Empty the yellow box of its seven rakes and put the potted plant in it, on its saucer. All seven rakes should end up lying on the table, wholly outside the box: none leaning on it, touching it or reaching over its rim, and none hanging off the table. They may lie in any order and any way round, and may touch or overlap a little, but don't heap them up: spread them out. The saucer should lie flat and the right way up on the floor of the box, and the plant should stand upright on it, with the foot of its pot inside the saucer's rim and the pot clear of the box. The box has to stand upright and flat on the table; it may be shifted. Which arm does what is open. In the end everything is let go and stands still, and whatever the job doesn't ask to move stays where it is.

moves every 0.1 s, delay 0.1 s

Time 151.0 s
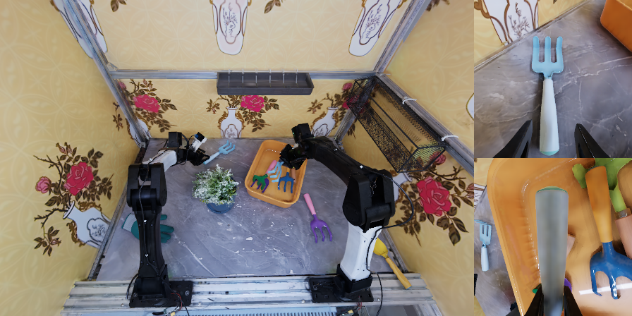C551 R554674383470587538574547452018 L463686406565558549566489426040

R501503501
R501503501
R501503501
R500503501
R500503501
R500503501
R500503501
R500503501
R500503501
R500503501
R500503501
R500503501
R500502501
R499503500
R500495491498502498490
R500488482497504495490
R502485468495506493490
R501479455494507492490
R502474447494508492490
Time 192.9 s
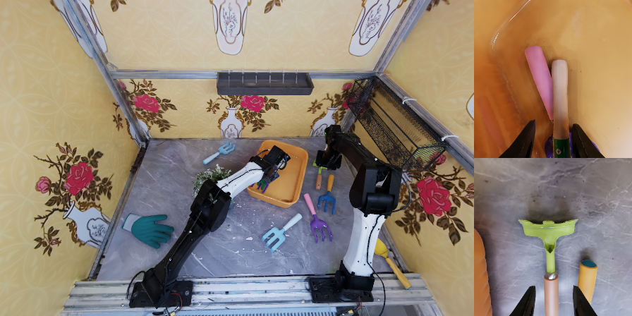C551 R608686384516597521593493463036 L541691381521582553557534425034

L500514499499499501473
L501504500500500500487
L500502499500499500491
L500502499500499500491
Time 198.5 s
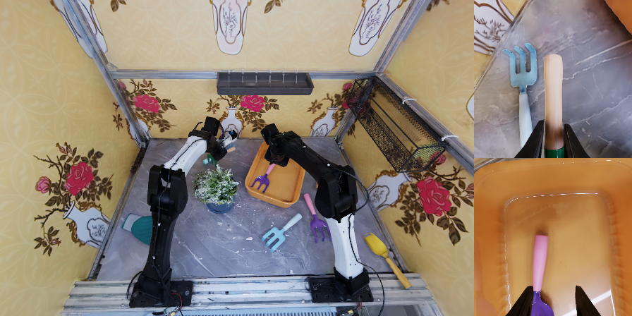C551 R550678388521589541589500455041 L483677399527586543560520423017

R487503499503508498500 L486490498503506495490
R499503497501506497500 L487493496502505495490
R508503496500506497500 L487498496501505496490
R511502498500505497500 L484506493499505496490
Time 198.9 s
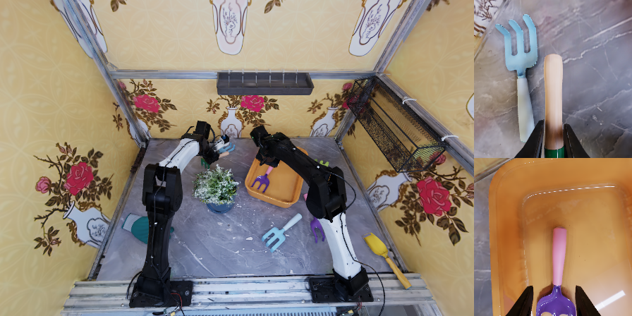C551 R542678389522587543588502452041 L475685397528588538559516421017

R510502498500504498500 L484511494499504496490
R509502498499504498500 L488517495498503497490
R508503497499503498500 L497518497500503497490
R506503497499502498500 L504518499501504496490
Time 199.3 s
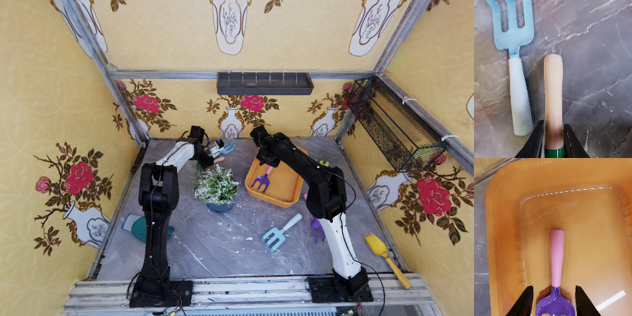C551 R543678388524587543586501450041 L469690396528589536558514420017

R504503498 L505515499501504496490
R503503498 L505509500500503496490
R502502498 L505502500501502496490
L504500500500502496490
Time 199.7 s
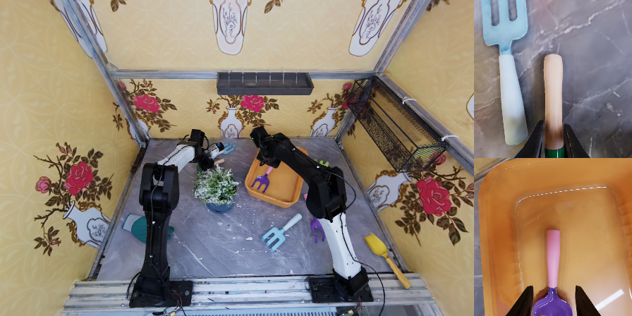C551 R544678388525587543586500449041 L469694396529589536557514419017

L504500499500502496520
L504500498500502497520
L503500498500502497515
L501501497
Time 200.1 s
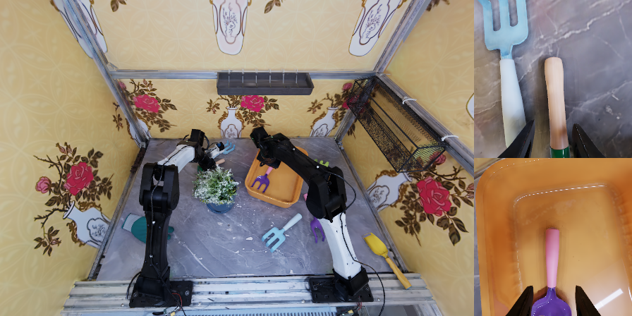C551 R544679388526587542586499449041 L471694396531588536557513419036

L497490494
L493481493
L493476493
L494470493
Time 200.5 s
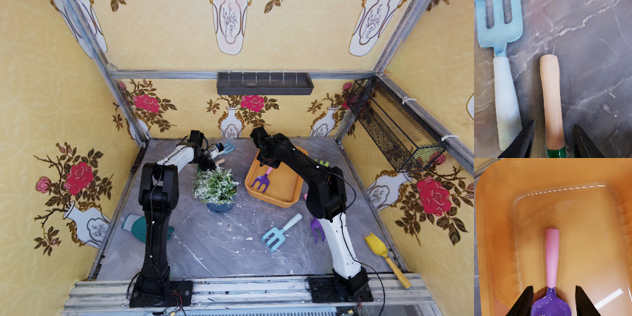C551 R544679388526587542586499449041 L470695395533588534556511418036

L496465493
L497463494
L497464496
L497466497
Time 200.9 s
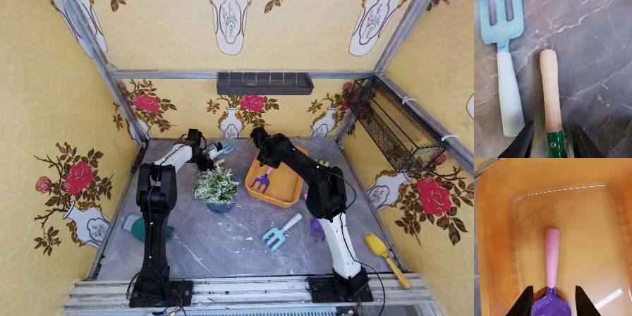C551 R544679388526587542586499449041 L469692393533588533556510418036

L497467498
L498465500503500500500
L498462501504500500500
L498463502505500500500
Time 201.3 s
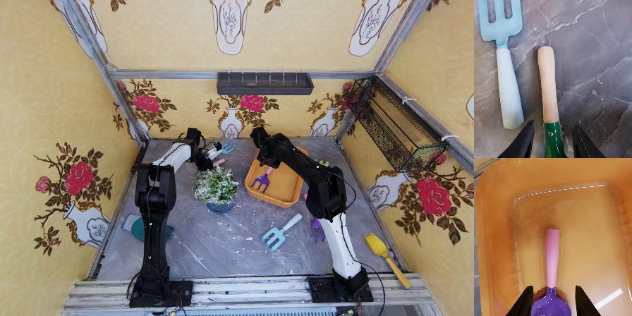C551 R544679388526587542586499449041 L468690392533589532556509418036

L498468500504500500500
L499472500504500500500
L499473501504499500500
L499473502504499500500
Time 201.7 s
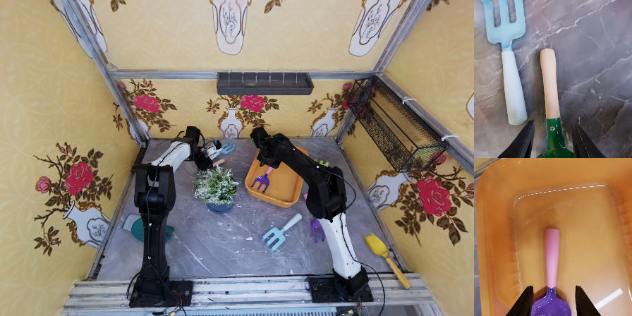C551 R544679388526587542586499449041 L468688392533589532556509418036

L499473502504499500500
L500475502504499500500
L499482502503499500500
L499493500
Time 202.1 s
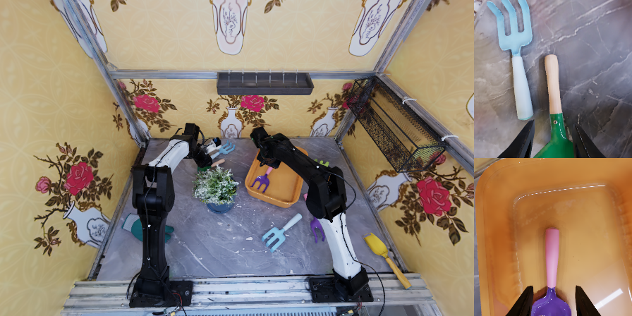C551 R544679388526587542586499449041 L468682392533588535556511418036

L499503499
L499508499
L499507499
L499507500
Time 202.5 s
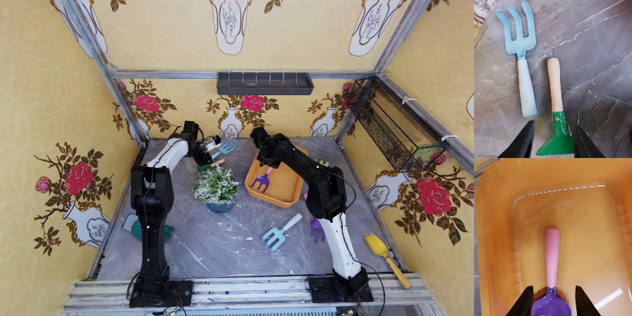C551 R544679388526587542586499449041 L468680392533587536556512418036

L499506500
L499506500
L499506500
L499506500
L500506500
L500506500
L500506500
L500505500
L500505500
L500504500
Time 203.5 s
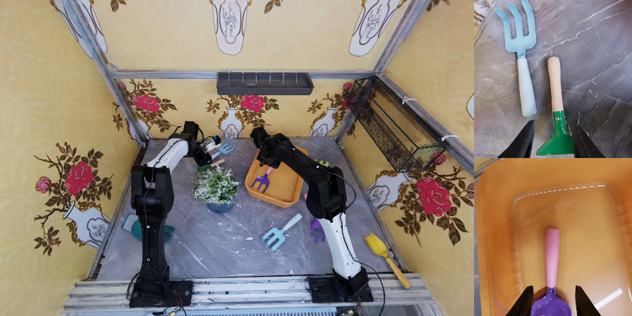C551 R544679388526587542586499449041 L468680392533588535557512418036

hold
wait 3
R502512507500501500500
R505524514
R508536521500502500500
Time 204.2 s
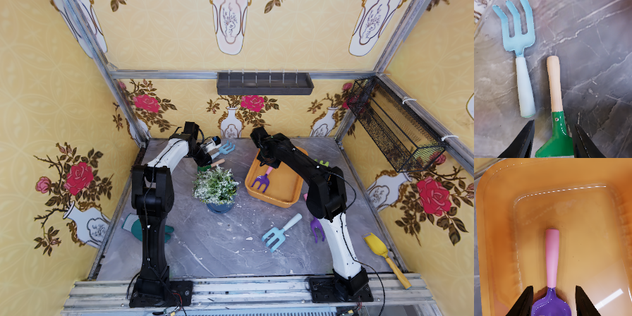C551 R545678389525587543586501448041 L468681392533588535557511418036

R510549524
R507551519497501499500
R504552516496500499500
R502548515497499499500
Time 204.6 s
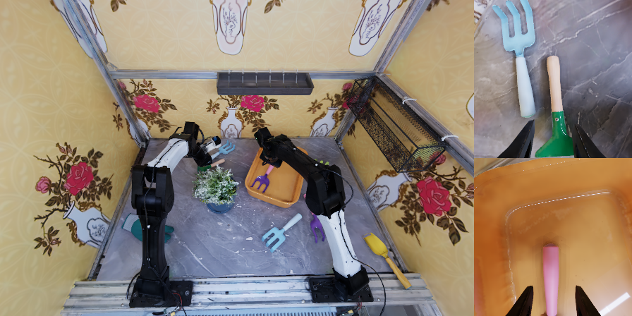C551 R549686394526586543584501446041 L468681392533588535557511418036

R501542515
R502539516
R501531512
R498524509
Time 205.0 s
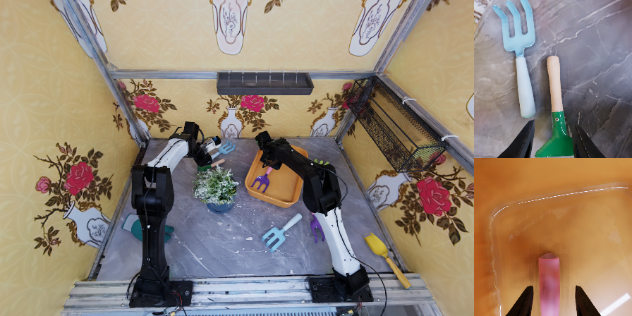C551 R550694397527587542584500445041 L468681392533588535557512418036

R496519506
R495517505
R496518504
R496518503
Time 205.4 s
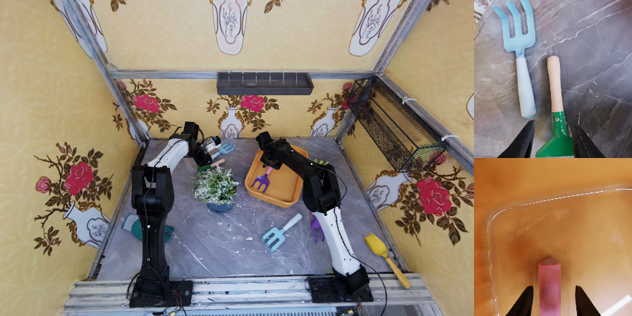C551 R550695398527587542584501446041 L468681393533588535557512418036

R497517502498499500471
R498513500498499500471
R499505500500499500484
R499503500500500500489
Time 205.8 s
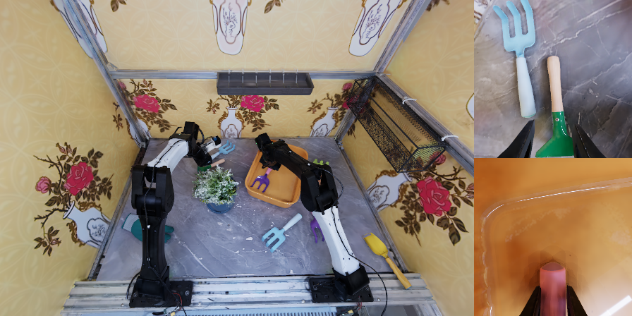C551 R550698399526587542584500446024 L468681393533588535557512418036

R500504499499500500489
R501504498499500499489
R502491497
R502478495
R506461486
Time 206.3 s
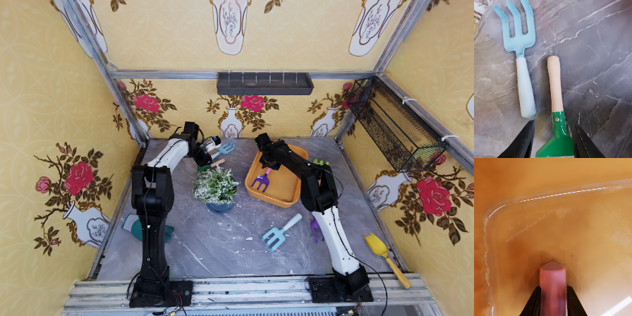C551 R550698399526587542585500447024 L468681393533588535557512418036

R508445477
R508431476
R508418479503501501490
R504430488505501502490
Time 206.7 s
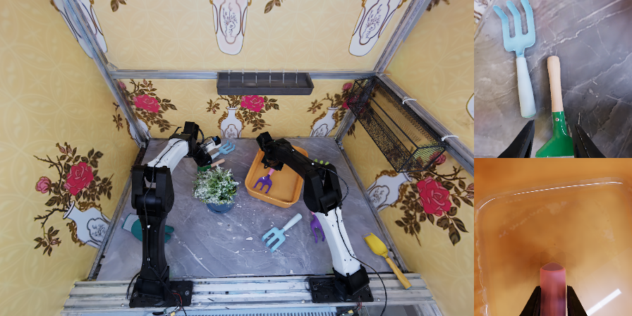C551 R552691394528588538585496447024 L468681393533588535557512418036

R503451492504501501490
R502469493
R502477493
R501476495
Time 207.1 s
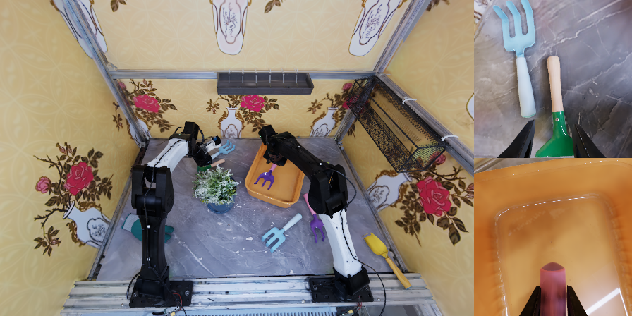C551 R553682392527588539585497447024 L468681393533588535557512418036

R500476497503501501490
R500476498504501501490
R499477499504501501490
R499482501504500501490
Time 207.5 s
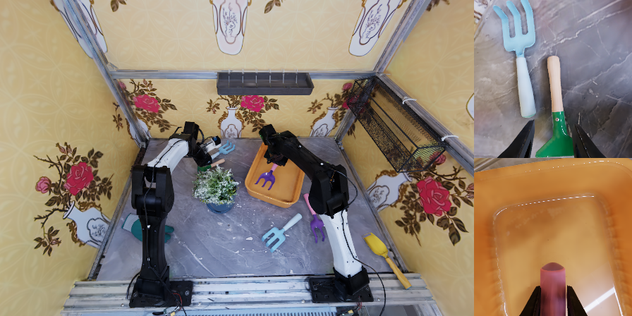C551 R553680391527588539585497447024 L468681393533588535557512418036

R499491501
hold
R500506500
R500507500
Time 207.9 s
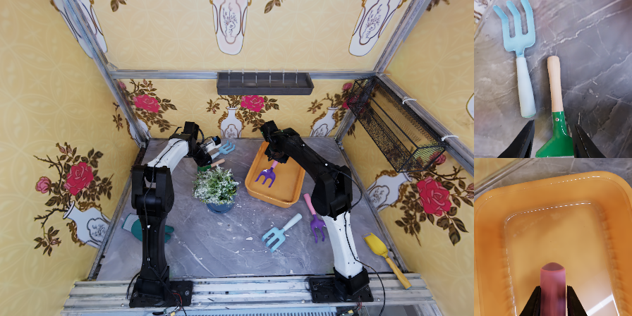C551 R553675391526587542585500447024 L468681393533588535557512418036

R500507501
R500507500
R500506500
R500506500
R500506500
R500506500
R500506500
R500506499
R501506499
R500505499
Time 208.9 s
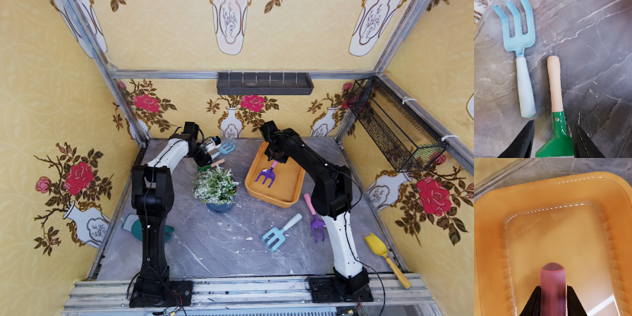C551 R553675392526587542585500447024 L468681393533588535557512418036

R500503500
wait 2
R497493492
R494485482500500501490
R491481469
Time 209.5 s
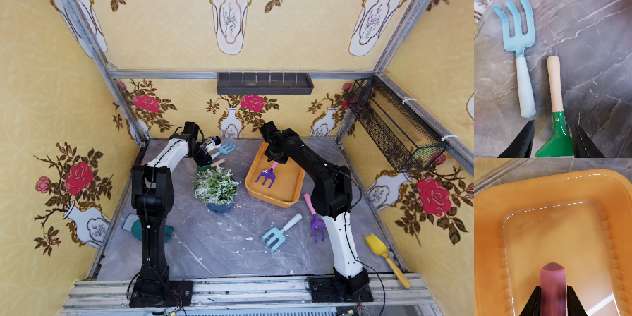C551 R552676391527587541585499447024 L468681393533588535557512418036

R489474459
R488462457505502503490
R492460471507502504490
R493466471507503503490
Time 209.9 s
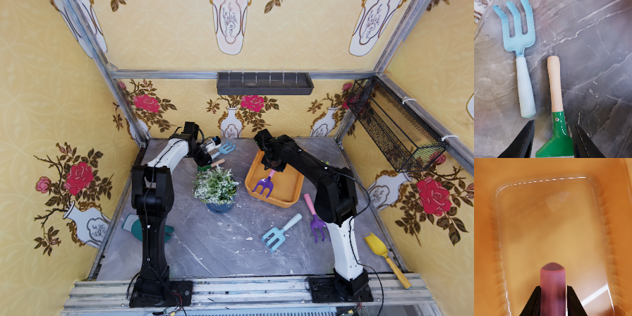C551 R548676379527588539586496449024 L468681393533588535557512418036

R494474469506503503490
R492480460504503502490
R492479468504503503490
R490478470505503503490
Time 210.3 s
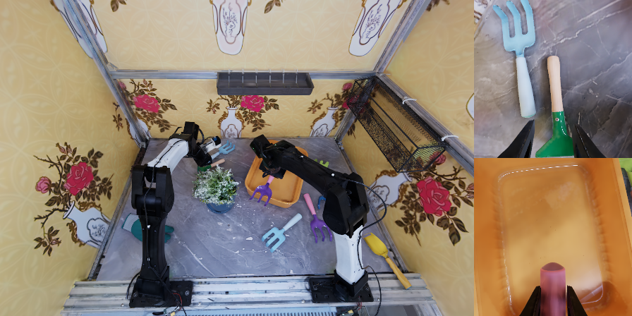C551 R544672368527588540586497449024 L468681393533588535557512418036

R492480467505504503490
R492485458503504502490
R494484467503503502490
R493486468503503503490
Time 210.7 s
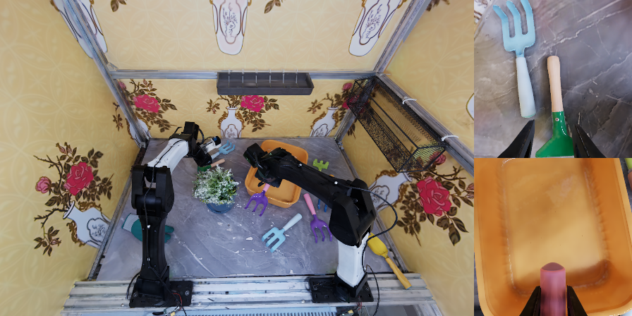C551 R538671358526587542586499449024 L468681393533588535557512418036

R494490466503504502490
R492495459502504501490
R493492467502503502490
R493497470502504502490
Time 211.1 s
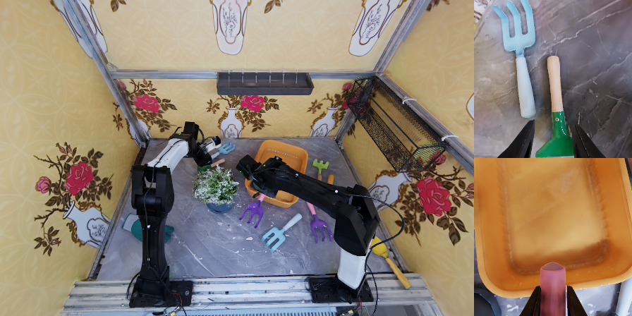C551 R533673348525587542586500449024 L468681393533588535557512418036

R494501471502505502490
R492507467502504501490
R492503473502503502490
R493509480502503502490
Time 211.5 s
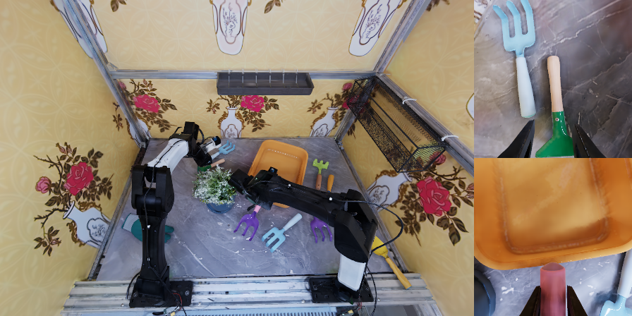C551 R528678336526587542586499450024 L468681393533588535557512418036

R493516487502504502490
R492526487501504501490
R493523489501503501490
R497530493
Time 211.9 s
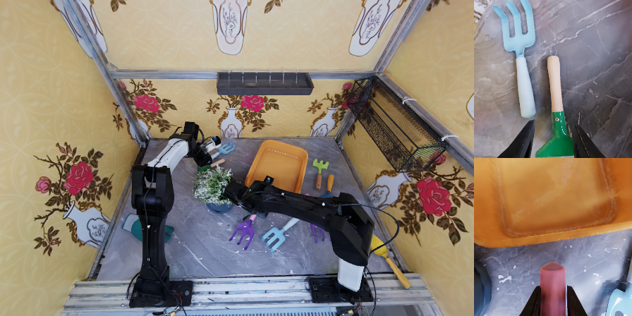C551 R525683333525587542586501448024 L468681393533588535557512418036

R500534497500503500490
R500532499
R506537496498502497490
R513543492496502493490
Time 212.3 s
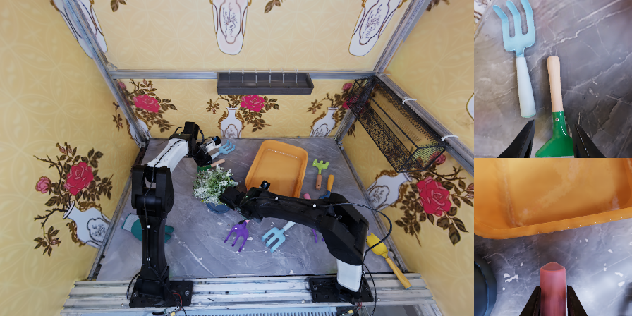C551 R520688334519587546585510448024 L468681393533588535557512418036

R519540489494502490490
R525537486492501487490
R530536483490501484490
R533535481489501483490
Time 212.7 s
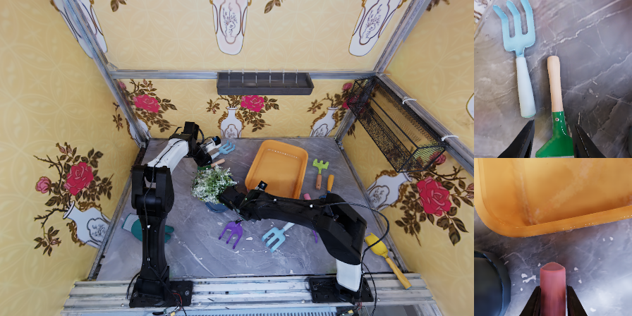C551 R515690337511585551583520448024 L468681393533588535557512418036

R535534480488501482519
R535534480488501482519
R535533480488501482513
R534531480489501482500
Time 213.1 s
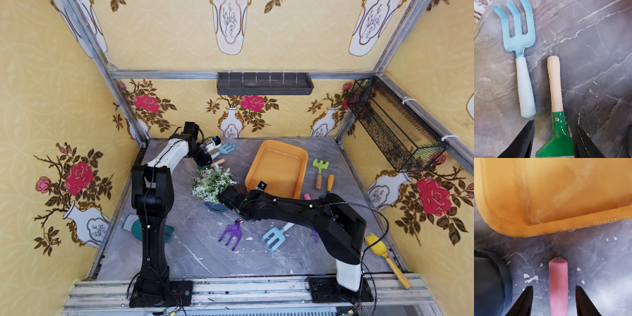C551 R515690337511585551583521448041 L468681393533588535557512418036

R530514476489501483500
R527500471489501483500
R526484469490498483500
R523469470491495484500
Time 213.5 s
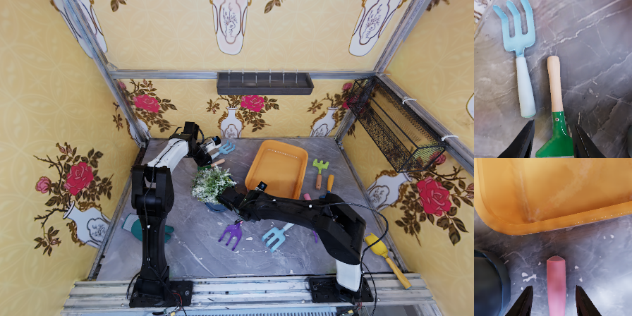C551 R515690335513586550583518447041 L468681393533588535557512418036

R521464479495488487489
R517457491499482491489
R507448505503477498494
R499438515506474503500
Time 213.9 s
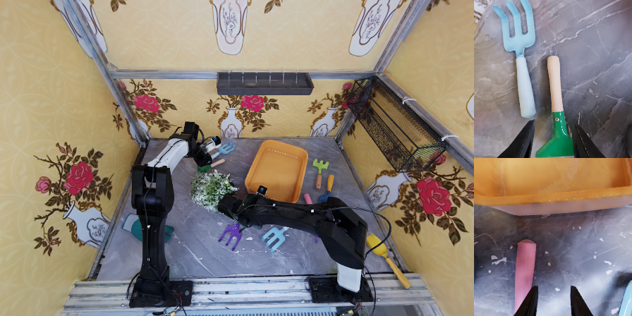C551 R523689326523587543591496460031 L468681393533588535557512418036

R490428524509473509500
R481429525511479514500
R473431522513486519500
R468435520513491522500
